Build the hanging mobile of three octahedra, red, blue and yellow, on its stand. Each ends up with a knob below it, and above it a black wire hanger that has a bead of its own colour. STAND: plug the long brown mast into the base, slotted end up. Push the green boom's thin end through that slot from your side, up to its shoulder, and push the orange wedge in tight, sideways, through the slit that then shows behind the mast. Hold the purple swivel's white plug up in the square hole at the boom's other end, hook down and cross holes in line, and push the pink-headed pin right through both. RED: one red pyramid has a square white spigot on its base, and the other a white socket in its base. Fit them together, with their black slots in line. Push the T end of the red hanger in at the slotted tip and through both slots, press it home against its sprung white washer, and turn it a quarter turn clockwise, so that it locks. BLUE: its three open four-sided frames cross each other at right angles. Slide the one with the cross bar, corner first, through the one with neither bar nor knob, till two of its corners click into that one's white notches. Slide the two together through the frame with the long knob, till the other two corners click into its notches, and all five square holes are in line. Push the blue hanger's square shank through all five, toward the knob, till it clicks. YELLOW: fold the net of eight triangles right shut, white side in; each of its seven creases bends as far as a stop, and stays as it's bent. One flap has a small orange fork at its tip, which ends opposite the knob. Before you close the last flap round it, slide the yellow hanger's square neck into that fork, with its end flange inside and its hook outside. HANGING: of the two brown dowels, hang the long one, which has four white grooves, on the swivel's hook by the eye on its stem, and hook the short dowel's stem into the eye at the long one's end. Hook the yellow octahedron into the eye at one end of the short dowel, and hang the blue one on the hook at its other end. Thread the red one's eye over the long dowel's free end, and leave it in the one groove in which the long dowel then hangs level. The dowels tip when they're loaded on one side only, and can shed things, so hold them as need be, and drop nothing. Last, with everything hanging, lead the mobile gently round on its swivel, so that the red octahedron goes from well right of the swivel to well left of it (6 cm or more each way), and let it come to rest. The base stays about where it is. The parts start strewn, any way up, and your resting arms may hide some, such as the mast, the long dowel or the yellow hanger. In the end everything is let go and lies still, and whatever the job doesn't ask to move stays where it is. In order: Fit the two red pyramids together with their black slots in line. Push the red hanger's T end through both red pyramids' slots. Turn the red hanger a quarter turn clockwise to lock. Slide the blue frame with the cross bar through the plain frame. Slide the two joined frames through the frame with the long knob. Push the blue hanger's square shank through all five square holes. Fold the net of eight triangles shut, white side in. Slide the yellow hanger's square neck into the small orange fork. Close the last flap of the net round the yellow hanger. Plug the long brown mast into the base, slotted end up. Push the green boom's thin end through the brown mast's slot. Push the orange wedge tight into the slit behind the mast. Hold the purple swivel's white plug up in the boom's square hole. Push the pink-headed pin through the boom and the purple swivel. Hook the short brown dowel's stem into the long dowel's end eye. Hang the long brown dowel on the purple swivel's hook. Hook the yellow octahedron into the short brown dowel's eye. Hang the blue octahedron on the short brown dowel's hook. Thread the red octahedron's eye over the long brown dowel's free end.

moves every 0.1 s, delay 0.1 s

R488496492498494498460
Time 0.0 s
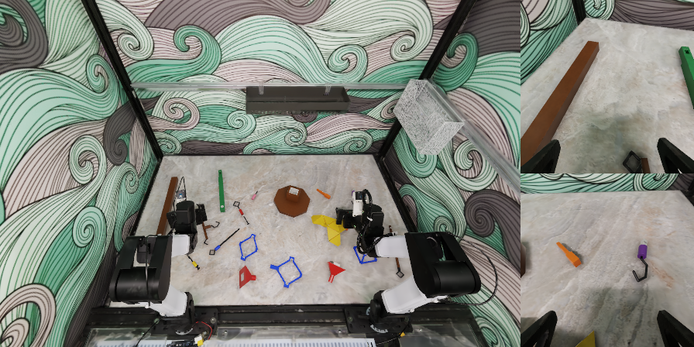C549 R590702382499550587600501500094 L425700381470551581595504532093

R475492484497488496460
R475490484497488496464
R470487482497486496484
R469491479495485495491
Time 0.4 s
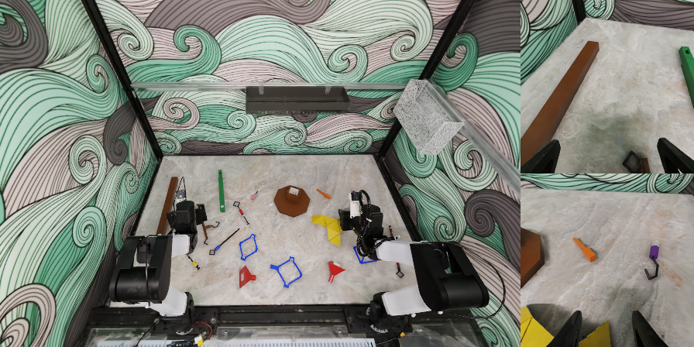C549 R585699379493551585600499509043 L425700381470551581595504532093

R468492478494484495500
R466490476494483494500
R465490475494483493500
R467489478494484494500
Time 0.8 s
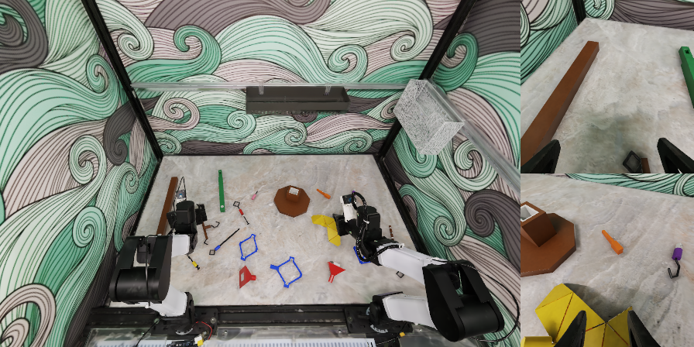C549 R575697372483556581597495525039 L425700381470551581595504532093

R467484479495483494500
R467483479495483494500
R468484480495484495500
R467484478495483494500
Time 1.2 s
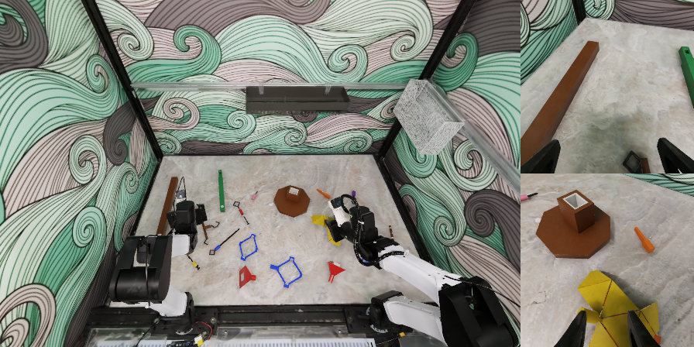C549 R564694365472562574590491542039 L425700381470551581595504532093

R466484477495483494500
R469484478496484494500
R468483477496484495500
R468484476495484494500
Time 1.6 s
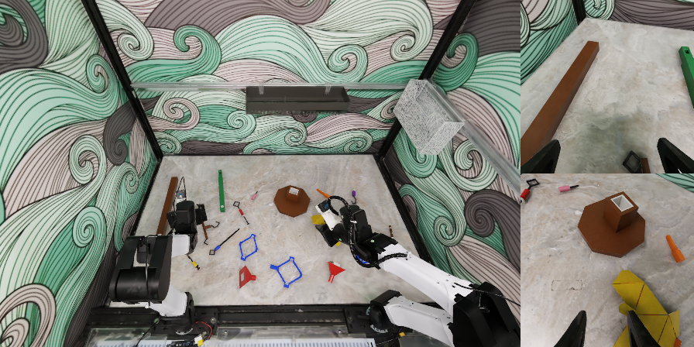C549 R554690358464567565581488557039 L425700381470551581595504532093

R470485478495485495500
R469490477495484495500
R468498476495483494500
R470503476494484494500
